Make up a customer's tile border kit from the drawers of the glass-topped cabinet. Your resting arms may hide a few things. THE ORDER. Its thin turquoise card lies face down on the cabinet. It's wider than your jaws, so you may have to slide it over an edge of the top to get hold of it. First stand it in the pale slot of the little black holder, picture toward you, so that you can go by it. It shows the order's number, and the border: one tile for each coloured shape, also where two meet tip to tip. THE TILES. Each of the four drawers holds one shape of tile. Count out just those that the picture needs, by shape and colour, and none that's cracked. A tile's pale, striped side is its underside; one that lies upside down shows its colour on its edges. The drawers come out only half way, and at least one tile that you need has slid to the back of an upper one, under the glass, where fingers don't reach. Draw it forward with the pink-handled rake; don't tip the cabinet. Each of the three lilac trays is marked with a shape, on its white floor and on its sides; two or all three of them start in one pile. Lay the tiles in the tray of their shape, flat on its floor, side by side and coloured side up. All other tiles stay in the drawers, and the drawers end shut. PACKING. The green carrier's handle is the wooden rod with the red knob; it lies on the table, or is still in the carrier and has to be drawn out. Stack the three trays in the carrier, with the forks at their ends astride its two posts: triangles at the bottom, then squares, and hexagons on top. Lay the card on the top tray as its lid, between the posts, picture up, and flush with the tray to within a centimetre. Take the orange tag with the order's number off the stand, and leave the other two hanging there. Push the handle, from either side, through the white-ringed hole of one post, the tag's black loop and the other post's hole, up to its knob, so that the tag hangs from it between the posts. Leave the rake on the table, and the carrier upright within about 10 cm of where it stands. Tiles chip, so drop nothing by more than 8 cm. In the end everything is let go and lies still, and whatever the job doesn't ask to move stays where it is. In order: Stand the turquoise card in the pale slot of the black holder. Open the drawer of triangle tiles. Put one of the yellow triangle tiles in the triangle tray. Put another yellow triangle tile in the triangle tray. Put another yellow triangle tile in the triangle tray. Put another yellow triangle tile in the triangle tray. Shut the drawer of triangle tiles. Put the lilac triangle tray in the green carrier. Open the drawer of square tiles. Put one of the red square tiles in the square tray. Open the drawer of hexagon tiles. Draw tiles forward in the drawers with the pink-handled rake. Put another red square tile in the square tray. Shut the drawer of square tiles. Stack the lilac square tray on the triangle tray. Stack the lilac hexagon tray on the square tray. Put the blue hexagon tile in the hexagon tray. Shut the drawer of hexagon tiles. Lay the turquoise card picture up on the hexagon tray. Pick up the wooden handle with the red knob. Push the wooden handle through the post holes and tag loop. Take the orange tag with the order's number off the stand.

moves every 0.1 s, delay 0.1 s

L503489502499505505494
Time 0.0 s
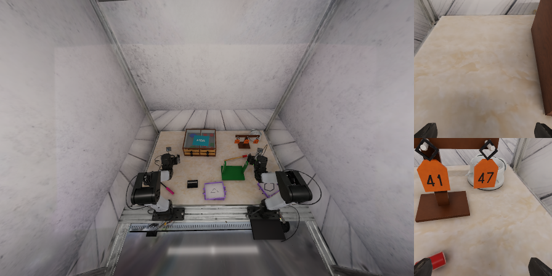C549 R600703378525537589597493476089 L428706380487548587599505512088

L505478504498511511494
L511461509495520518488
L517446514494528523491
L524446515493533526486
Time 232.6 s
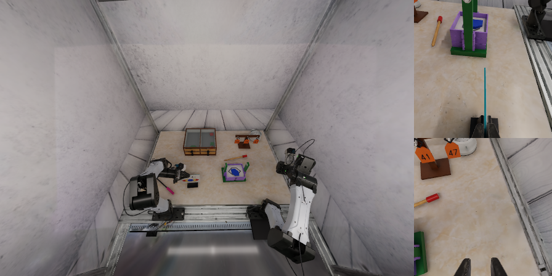C549 R614664336519571568597499475020 L471691329592538503507489401003

L532459518475500502499
L548449523468499500499
L554450522463495498499
L556457518461492497499
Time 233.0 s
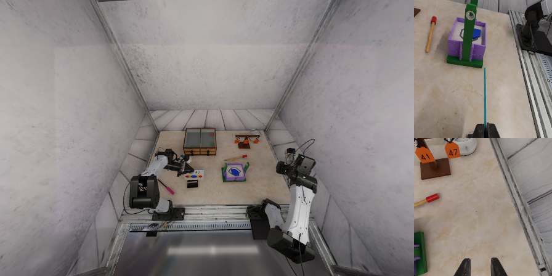C549 R614664336519571568597499475020 L482680335590542491505469405003

L557458518462491496499
L556458517466491494499
L555457517470492493499
L555460517473493492499
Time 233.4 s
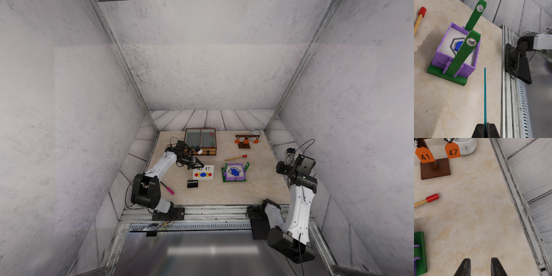C549 R614664336519571568597499475020 L499672339591539485513439422003

L556461518475495492499
L558465519478496491499
L558466520481497491499
L558470522483498490499
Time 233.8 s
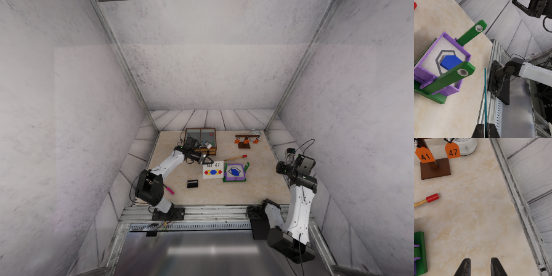C549 R614664336519571568597499475020 L515668343592534481517421442003

L558471524485499490499
L560474527486501489499
L561476528487503489499
L565478530487505488499
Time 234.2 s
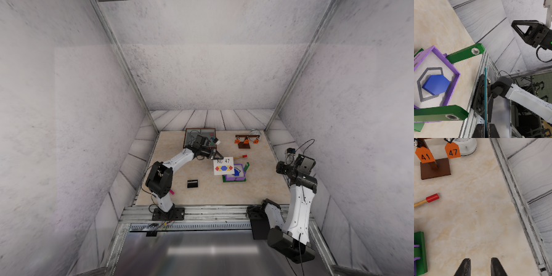C549 R614664336519571568597499475020 L532668352594526478515410459003

L566479529487507487499
L552483520492507488499
L535486510496507489499
L518487500500506491499
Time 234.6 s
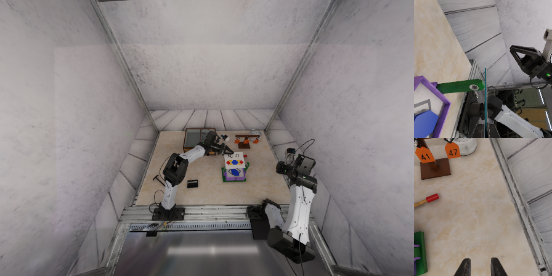C549 R614664336519571568597499475020 L548672362595518473511404474003

L511487497504505491499
L508487496506505492499
L507490495506505493499
L507493494504505494499
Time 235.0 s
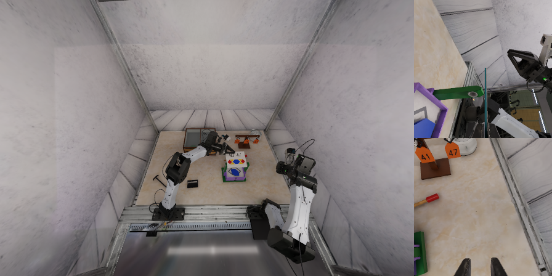C549 R614664336519571568597499475020 L549671363595514473507404474003

L506494493504505495499
L506494493503505495499
L506494493503505496499
L506494493504505496499
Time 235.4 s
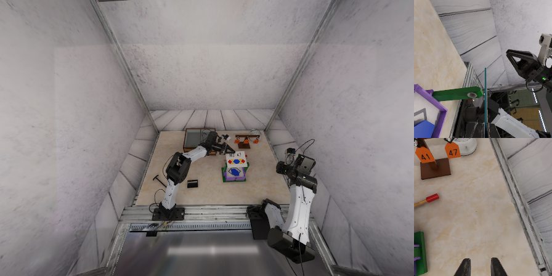C549 R614664336519571568597499475020 L549671363595514473506404474003

L506494493504504496499
L505494494504504496499
L504493496503503497499
L501495499502502498499
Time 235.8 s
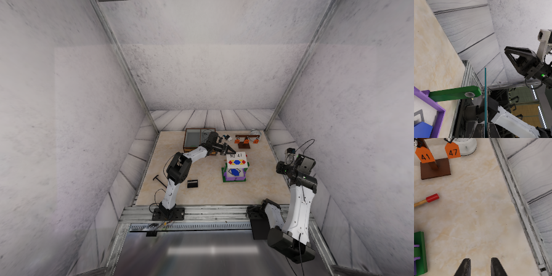C549 R614664336519571568597499475020 L550670361594512469503404472003

L501496501
L500496502
L500496502
L500497501
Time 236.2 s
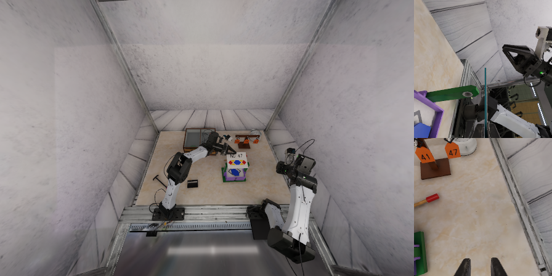C549 R614664336519571568597499475020 L551670361594511468502404471003

L500498501
hold
hold
hold
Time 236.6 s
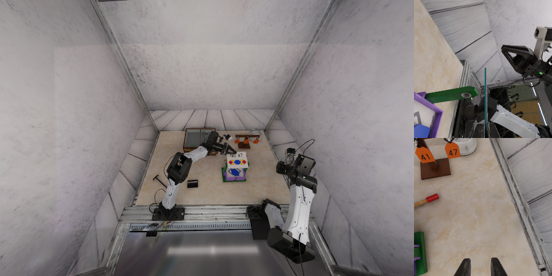C549 R614664336519571568597499475020 L551669361594511469502404471003

hold
L500502501499499501499
L501503501498499501499
L502505502495499502499
L503507502493499503499
L503510503493499503499
L503511502494499503499
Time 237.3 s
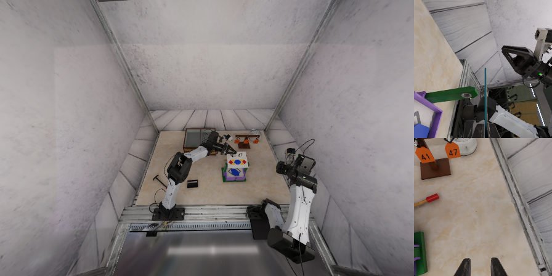C549 R614664336519571568597499475020 L551670361594511468503403474003

L502512501495499503499
L502511501496499502499
L502512500496499502499
L501513500496499503499
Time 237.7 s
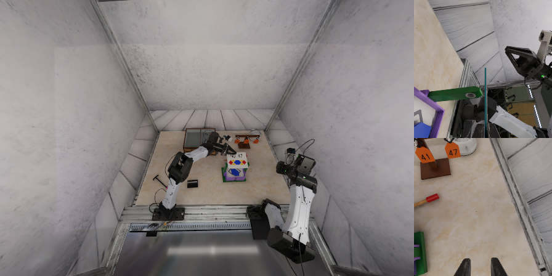C549 R614664336519571568597499475020 L551672362594512468504403476003

L501515500500499501499
L501516499503499499499
L501516499504499499499
L501516499504499499499
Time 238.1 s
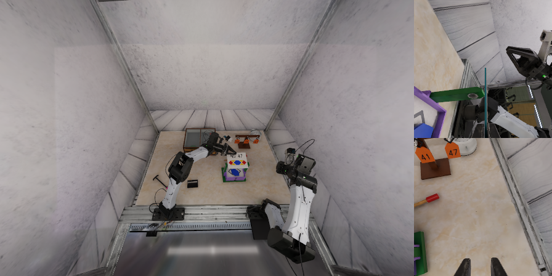C549 R614664336519571568597499475020 L551674362594511468503403474003

L501515499505499499499
L501513499504499499499
L501512499
L501512499
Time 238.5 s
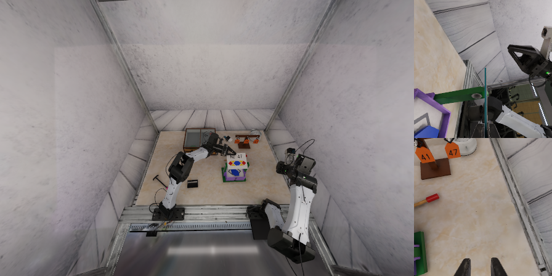C549 R614664336519571568597499475020 L551674362594510469501405470003

L501512499
L501512498
L501510499
L501506500
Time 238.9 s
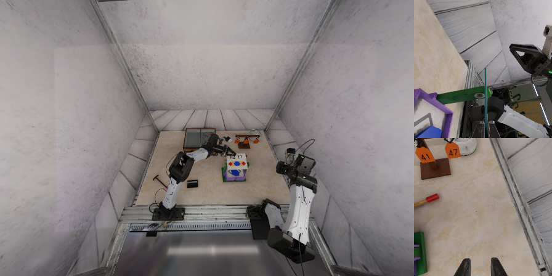C549 R614664336519571568597499475020 L551677361594511469501405470003

L500502501
hold
hold
hold
